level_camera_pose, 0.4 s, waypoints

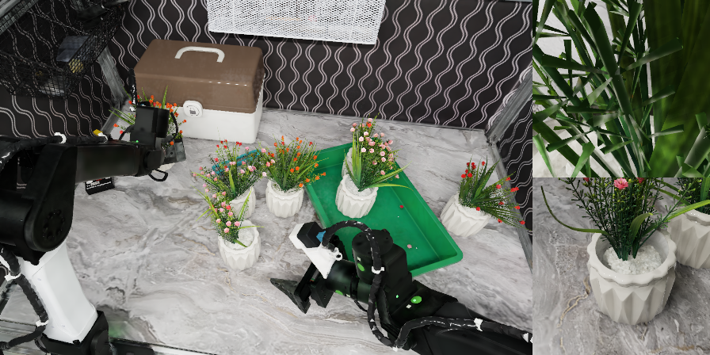R 47 599 272, -77 42 47, 53 2 85, 100. L -282 641 593, -25 66 71, 96 5 29, 92. Camera 720, 0 79 62, 100 0 0
R512650318423542547553502585100 L429660398475566571596505529092

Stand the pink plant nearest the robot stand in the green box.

L429651401476559577596501529050
